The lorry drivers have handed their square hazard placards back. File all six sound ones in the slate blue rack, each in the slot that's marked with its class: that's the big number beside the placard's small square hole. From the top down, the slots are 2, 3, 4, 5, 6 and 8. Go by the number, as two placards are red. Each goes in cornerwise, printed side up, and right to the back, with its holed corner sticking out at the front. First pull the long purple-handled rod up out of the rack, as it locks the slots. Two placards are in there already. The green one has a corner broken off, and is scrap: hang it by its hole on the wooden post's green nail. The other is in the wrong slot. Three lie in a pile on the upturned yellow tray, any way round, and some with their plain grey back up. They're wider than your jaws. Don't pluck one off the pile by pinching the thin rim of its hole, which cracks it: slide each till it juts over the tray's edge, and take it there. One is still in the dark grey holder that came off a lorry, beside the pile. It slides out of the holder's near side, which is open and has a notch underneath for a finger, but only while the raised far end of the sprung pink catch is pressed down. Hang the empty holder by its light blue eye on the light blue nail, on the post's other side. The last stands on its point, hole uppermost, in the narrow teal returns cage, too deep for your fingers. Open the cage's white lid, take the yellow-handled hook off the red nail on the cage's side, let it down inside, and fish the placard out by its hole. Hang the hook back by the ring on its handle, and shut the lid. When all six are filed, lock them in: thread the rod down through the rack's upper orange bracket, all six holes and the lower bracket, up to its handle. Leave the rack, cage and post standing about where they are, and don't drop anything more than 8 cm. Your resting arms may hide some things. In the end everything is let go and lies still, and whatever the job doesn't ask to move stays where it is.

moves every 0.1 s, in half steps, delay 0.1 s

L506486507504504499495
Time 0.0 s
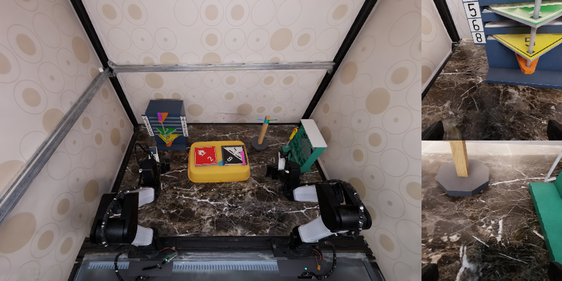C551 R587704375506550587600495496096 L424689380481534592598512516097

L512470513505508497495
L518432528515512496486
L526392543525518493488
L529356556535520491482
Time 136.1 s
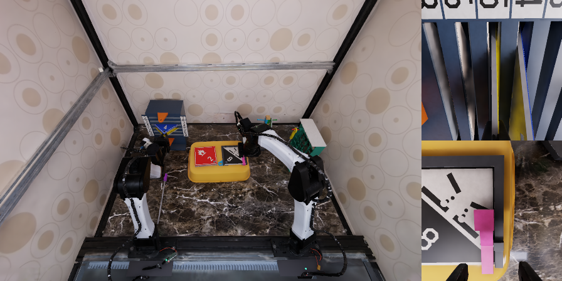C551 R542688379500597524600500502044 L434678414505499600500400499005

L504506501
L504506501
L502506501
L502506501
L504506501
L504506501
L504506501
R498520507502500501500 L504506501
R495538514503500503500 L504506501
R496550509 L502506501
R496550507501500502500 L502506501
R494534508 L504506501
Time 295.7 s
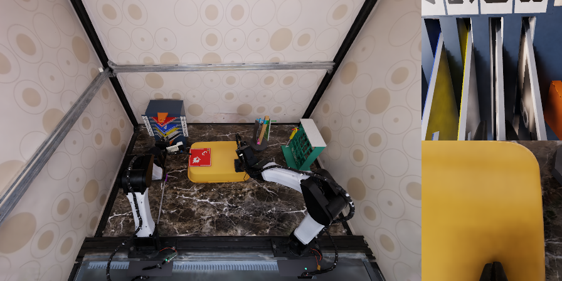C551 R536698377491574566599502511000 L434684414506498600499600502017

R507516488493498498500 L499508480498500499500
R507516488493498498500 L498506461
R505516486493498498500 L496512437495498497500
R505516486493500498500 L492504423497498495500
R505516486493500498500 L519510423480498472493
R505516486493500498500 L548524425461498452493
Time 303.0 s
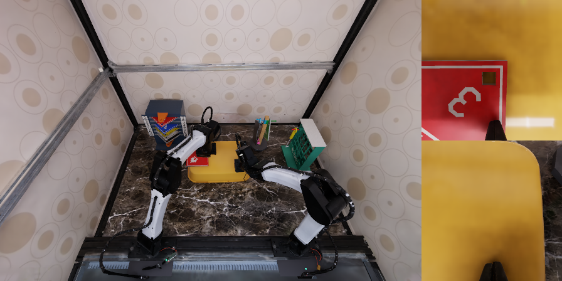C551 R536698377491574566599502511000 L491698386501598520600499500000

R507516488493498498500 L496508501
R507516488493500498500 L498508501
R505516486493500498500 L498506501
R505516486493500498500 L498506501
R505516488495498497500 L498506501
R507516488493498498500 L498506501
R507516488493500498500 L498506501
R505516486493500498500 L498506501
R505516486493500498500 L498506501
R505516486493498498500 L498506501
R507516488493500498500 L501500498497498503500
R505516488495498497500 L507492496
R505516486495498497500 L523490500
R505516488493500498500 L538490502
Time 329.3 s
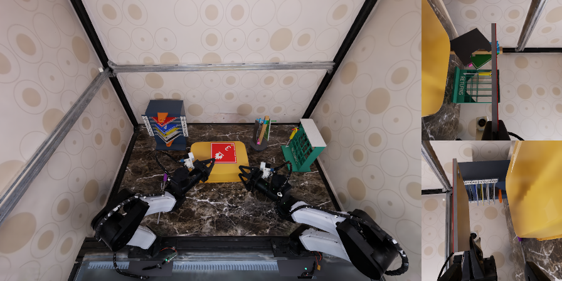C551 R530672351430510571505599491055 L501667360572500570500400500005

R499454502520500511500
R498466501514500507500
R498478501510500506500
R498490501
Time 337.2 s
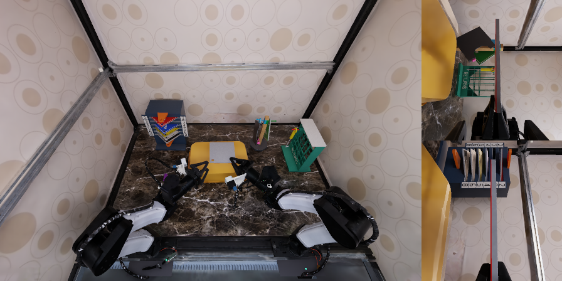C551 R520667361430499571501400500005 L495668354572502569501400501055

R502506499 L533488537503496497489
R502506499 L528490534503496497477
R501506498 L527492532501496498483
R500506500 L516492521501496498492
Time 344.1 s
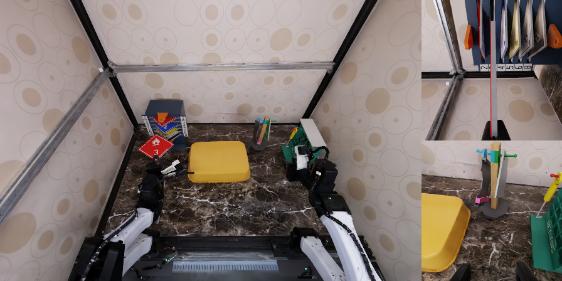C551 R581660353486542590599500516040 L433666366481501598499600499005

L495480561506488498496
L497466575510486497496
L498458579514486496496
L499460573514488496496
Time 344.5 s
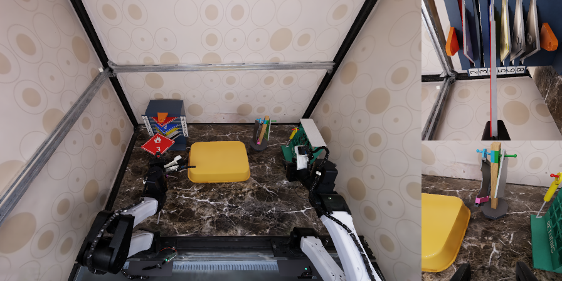C551 R581660353486542590599500516040 L433668376476504597498600495005

L501466566512490497496
L500470554510494497496
L500472546510496497496
L499474529508498498496
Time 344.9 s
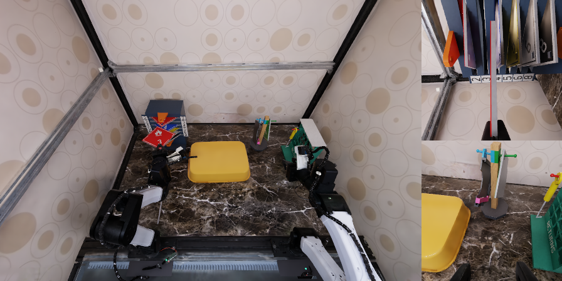C551 R581660353486542590599500516040 L434667385473502596498600497005

L498478517508498498496
L499478511506498498496
L499480511506498498496
L499482511
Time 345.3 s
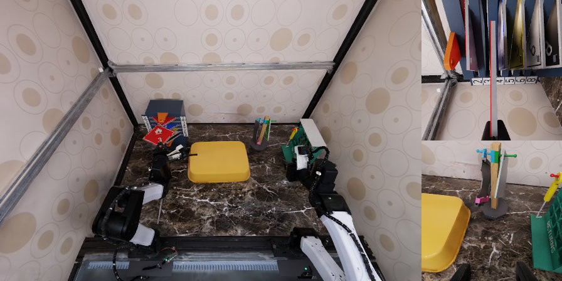C551 R581660353486542590599500516040 L434667386473502596499600498005

L499482511
L498484507
L499490504
hold
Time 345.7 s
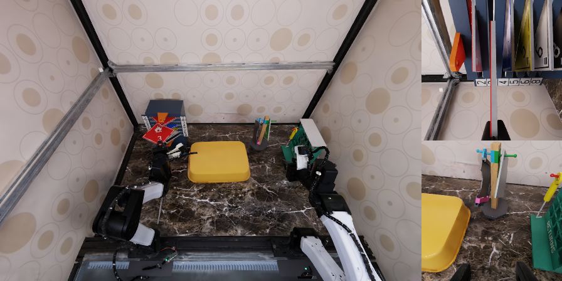C551 R581660353486542590599500516040 L434664388472500596499600500005

hold
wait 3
L520500505500514500496
L540500510500526500496
L550498510500532500496
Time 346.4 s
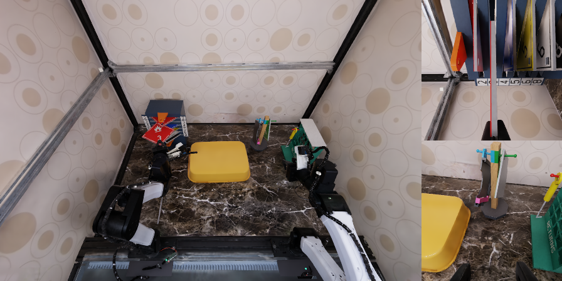C551 R581660353486542590599500516040 L435664388474500597499600500005

L554500510500536500496
L543500505500528500496
L530500504500520500496
L519500501500512500496
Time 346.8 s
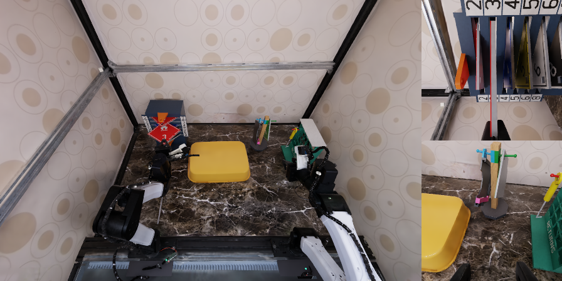C551 R581660353486542590599500516040 L440664389486499599499600500005

L513500501500508500496
L511500501500506500496
L510500499500506500496
L508500500
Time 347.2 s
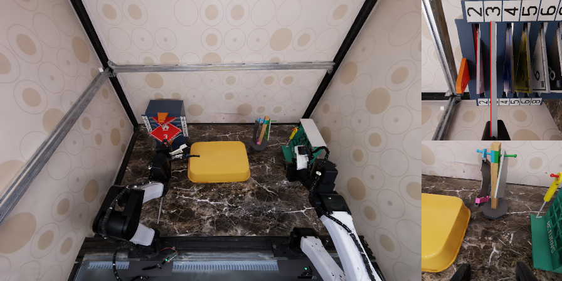C551 R581660353486542590599500516040 L441664389488499599499600500005

L506500500
hold
hold
hold
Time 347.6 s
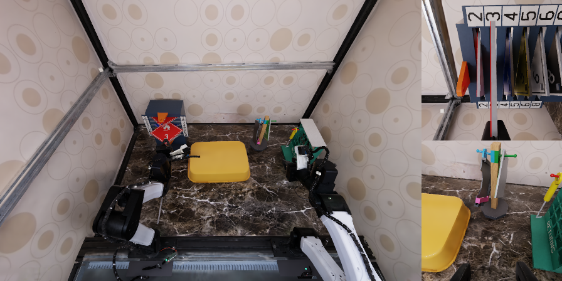C551 R581660353486542590599500516040 L441664389490499599499600500005

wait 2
L498502509500506500496
L499502519500512500496
L487502538500518500496
L479500553500522500496
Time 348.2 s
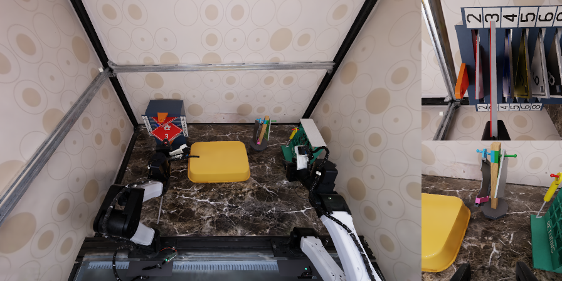C551 R581660353486542590599500516040 L440665392493500600499600500005

L475500562500522500496
L480500565500522500496
L491504567500518500496
L495506567498514499496
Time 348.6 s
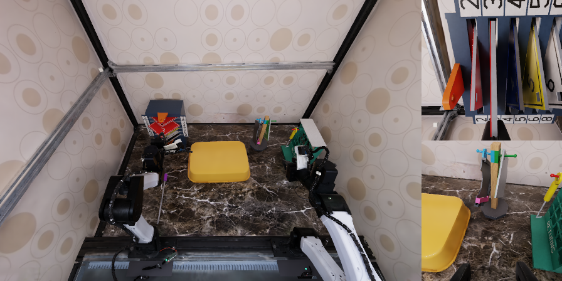C551 R581660353486542590599500516040 L434664403500499600499600501005

L501506558498508499496
L501506549
L501506535
L499506529
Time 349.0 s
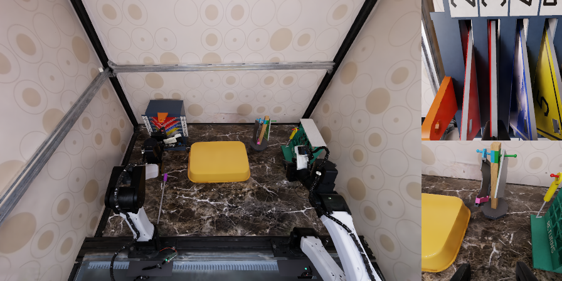C551 R581660353486542590599500516040 L435664412504499600499600501005

L498506517
L498508509
L499508504
L499508504
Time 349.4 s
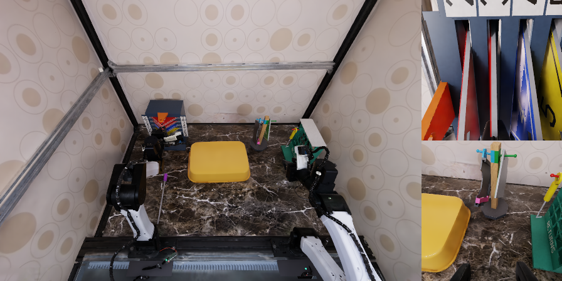C551 R581660353486542590599500516040 L434664414504499600499600501005

L499508504
L499508504
L499508504
L499506502
L499506502
L499506502
L499506502
L501506502
L501506502
L501506502498500501514
L499506502498500499513
L501506502498500499510
L499508496
L498510494
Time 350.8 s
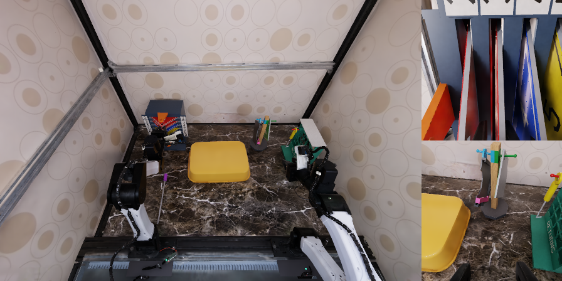C551 R581660353486542590599500516040 L434664415504499600500600501017

L498508494
L498506478
L498506459
L496510437
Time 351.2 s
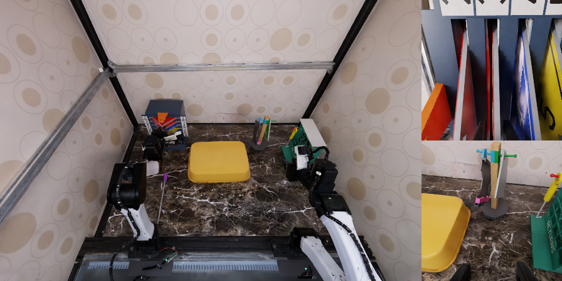C551 R581660353486542590599500516040 L435667413504502600500600498017

L494498423499500498500
L492524415480496480512
L492548413459494463512
L493566417440484444517
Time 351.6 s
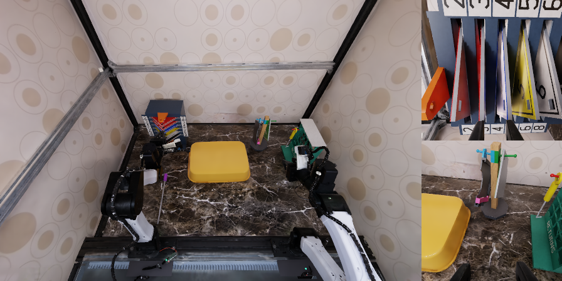C551 R581660353486542590599500516040 L434669401504509600507599491028

L489576420426474433511
L488582424419464428506
L487586427415458429500
L487574429416452433500
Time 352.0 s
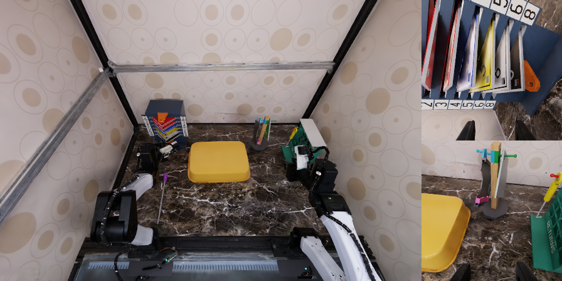C551 R581660353486542590599500516040 L433677391500541591541583463039

L493566425419448435500
L495564419420442440500
L496566416420438447500
L498576414417434454500
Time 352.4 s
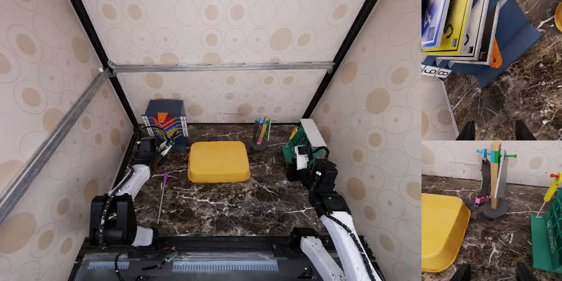C551 R581660353486542590599500516040 L432683383497570571574549454039

L499584411416430458500
L505584408416426464500
L507576407418424470500
L506568414422426477500
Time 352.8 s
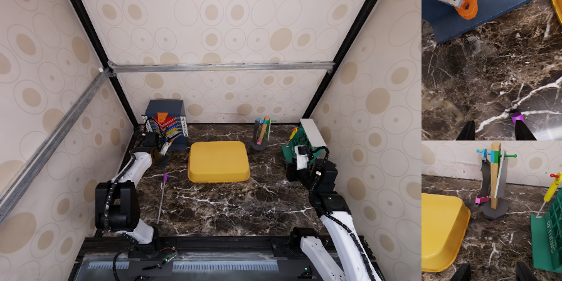C551 R581660353486542590599500516040 L433694374497593537594515470039

L505562418426430480500
L503546433443448486500
L501530450458464490500
L503512464474480495500
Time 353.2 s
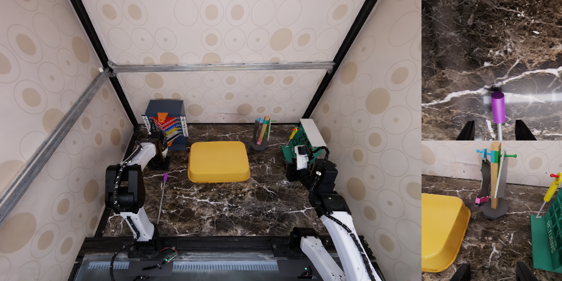C551 R581660353486542590599500516040 L433703367498600508600502496039

L500500477485490498500
L499498482489496499500
L498498484492498500500
L498498484492500500500
